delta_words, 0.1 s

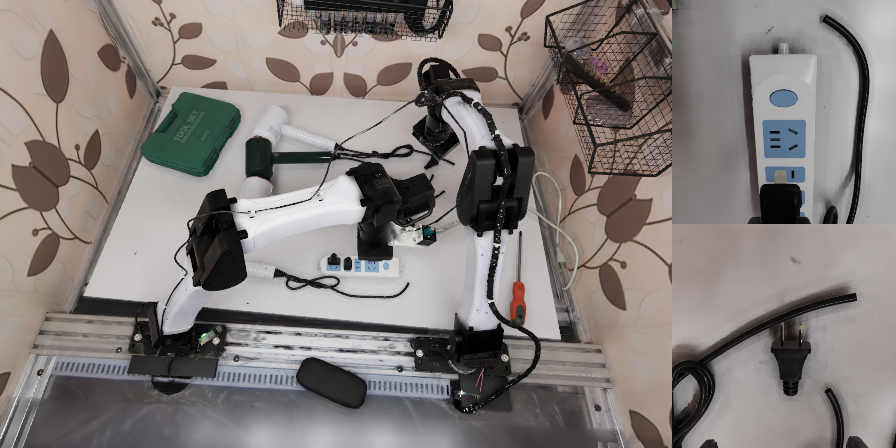R 259 744 615, 17 96 24, 63 8 -77, 54. L 88 710 314, 9 100 4, -3 4 -100, 14. Camera 833, 1 88 47, 100 -1 0

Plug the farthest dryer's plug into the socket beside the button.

R right 1 down 8 near 2 tipnear 1 tipright 2 open 1 L right 1 down 32 away 3 tipnear 1 ccw 1 tipleft 4 close 14
